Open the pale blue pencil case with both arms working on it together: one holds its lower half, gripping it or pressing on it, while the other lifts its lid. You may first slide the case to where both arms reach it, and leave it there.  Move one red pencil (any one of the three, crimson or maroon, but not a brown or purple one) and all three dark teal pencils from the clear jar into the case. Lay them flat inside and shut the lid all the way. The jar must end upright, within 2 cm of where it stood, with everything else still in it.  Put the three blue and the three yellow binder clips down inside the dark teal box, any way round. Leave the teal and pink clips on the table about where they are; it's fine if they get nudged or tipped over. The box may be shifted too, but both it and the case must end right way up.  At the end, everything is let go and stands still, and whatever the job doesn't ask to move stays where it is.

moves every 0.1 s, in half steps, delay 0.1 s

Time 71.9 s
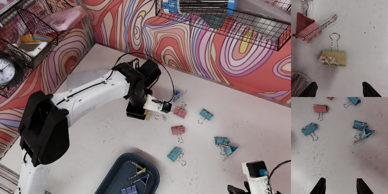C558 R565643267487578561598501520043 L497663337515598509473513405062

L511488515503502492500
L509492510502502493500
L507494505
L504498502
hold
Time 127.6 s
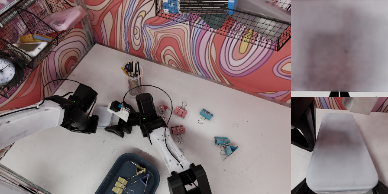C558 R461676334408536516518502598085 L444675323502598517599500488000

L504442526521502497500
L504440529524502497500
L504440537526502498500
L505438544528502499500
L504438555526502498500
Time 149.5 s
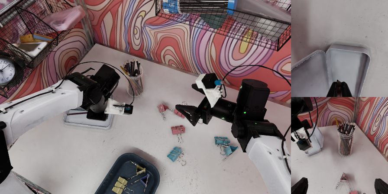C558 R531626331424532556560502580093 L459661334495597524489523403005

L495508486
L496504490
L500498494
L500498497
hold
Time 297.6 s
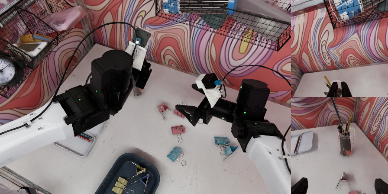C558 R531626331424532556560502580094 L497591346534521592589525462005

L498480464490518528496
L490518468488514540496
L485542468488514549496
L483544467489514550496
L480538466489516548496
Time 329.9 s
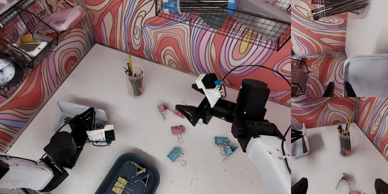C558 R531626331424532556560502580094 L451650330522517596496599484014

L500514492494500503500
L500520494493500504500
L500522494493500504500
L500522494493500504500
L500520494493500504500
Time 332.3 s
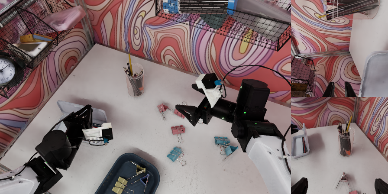C558 R531626331424532556560502580094 L451640328522517596497599483014

L491490502468500510500
L490502501463500512500
L487514504454502515500
L486514505450502513500
L485514508447502513500
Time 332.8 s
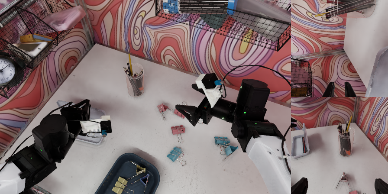C558 R531626331424532556560502580094 L451635330520533592493594467014

L488522508443504514500
L491532508438504515500
L488532505437504514500
L489530502438504513500
L487526501439504510500
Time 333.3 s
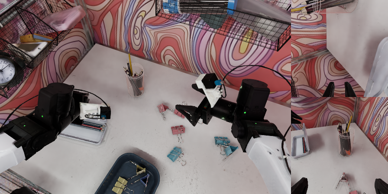C558 R531626331424532556560502580094 L449635336514562577486578439014

L489528502439504510500
L489528502439504510500
L491542514441504510500
L492554526443504508500
L492550518454506506500
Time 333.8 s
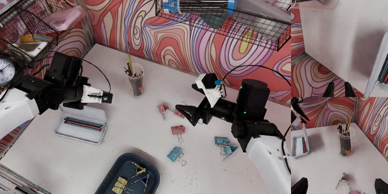C558 R531626331424532556560502580094 L448639344509585552483553417014

L491558502464506505500
L491564484470506503500
L492570470479506500500
L489578458486506499500
L483550434492506500500
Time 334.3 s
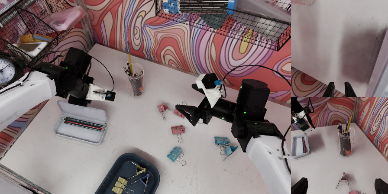C558 R531626331424532556560502580094 L447653345505594534481535408014

L484508426497504497500
L487476426506504495500
L485476424507504493500
L486510419503502494500
L487532423
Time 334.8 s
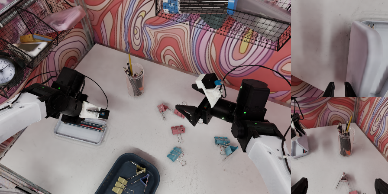C558 R531626331424532556560502580094 L442657330505594533481533408014

L491528446
L496526466
L500522479
L500526479
L500522482
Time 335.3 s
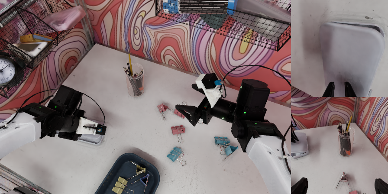C558 R531626331424532556560502580094 L440665320505595531481532407014

L501510489
L502508493
L502508493
L500512492
L500512492
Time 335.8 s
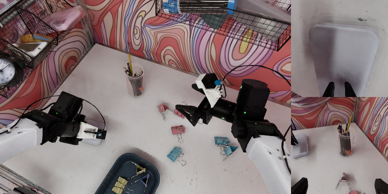C558 R531626331424532556560502580094 L440669318506595532481533407014

L499514493
L499512493
L499508493
L499504493
L499504493
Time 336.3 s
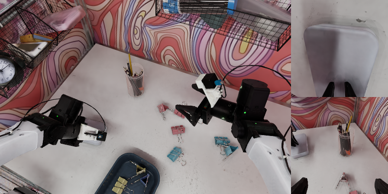C558 R531626331424532556560502580094 L440670318506594534481534408014

L498504491
L498504491
L498504491
L499504493
L499504493
L499502493
L499502493
L499502493
L499504493
L499502493
L499502493
L500502494
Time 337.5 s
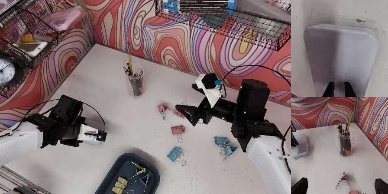C558 R531626331424532556560502580094 L440671318506594534481534408013

L499502496
hold
L499468493499502501527
L498434489497502500527
L494410470497502500514
L495394467
L492394456
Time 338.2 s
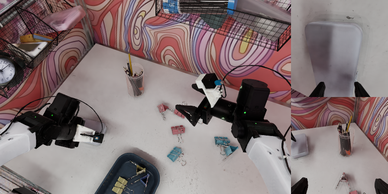C558 R531626331424532556560502580094 L439663314506595531480532407040

L489402446
L491434463
L495462483
L497482500500494500500
L502484511504494499500
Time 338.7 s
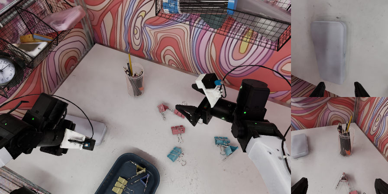C558 R531626331424532556560502580094 L437650304506595530477531408040

L506482519507494496500
L506480522509494498500
L506482522509494498500
L503486519507496499500
L502494511
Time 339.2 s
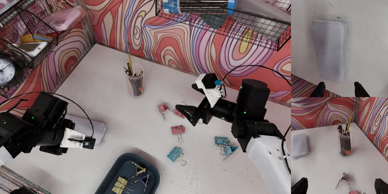C558 R531626331424532556560502580094 L437649305506595530479531407040

L501498507
L500498506
L501498504
hold
hold
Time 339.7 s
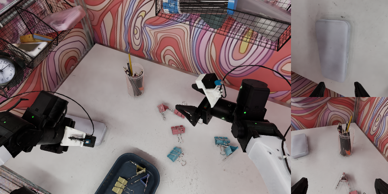C558 R531626331424532556560502580094 L437648306506595532480533408040

hold
hold
hold
hold
hold
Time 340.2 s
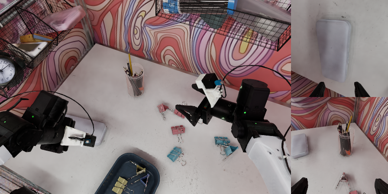C558 R531626331424532556560502580094 L437648306506594532480533408040

hold
hold
hold
hold
hold
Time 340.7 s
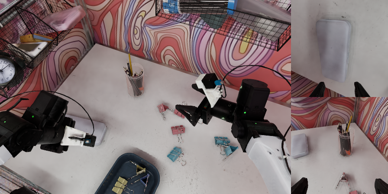C558 R531626331424532556560502580094 L437648306506594532480533408040

hold
hold
hold
hold
hold
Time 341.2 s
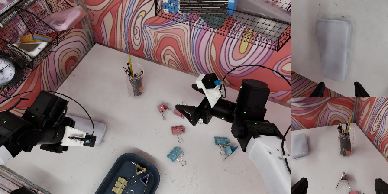C558 R531626331424532556560502580094 L437648306506594532480533408040

done
